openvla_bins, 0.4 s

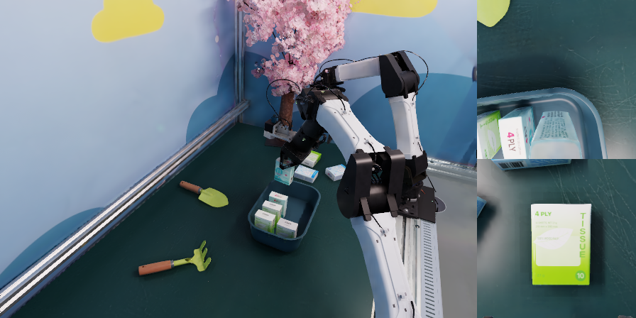R 315 -82 1144, -23 95 23, -80 -32 51, 74. L 138 15 868, -37 61 70, 56 -45 69, 19. Camera 651, 0 -83 -56

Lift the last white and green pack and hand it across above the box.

117 151 134 131 126 131 200 128 143 145 134 126 128 44
